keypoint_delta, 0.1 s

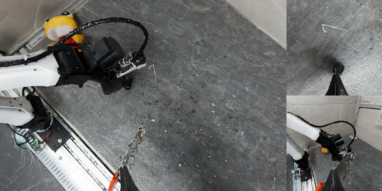R -28 395 -28, -30 18 94, 95 -1 30, 1. L -61 689 240, 43 89 16, 36 -1 -93, 2. Camera 750, 0 97 26, 100 0 0

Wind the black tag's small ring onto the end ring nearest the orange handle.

R500500500504500501496500499 L509509503495502506498501497
